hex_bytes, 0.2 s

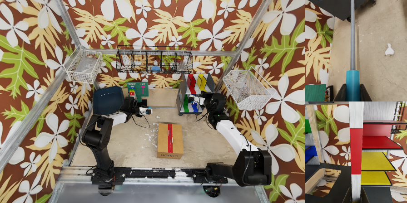R 335 597 563, -2 21 98, 0 -98 21, 8. L -35 767 558, 72 47 50, 1 72 -69, 17. Camera 880, 1 77 63, 100 -1 0

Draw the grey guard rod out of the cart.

800800800800800800FFF7D07F97C57FD800804FFF
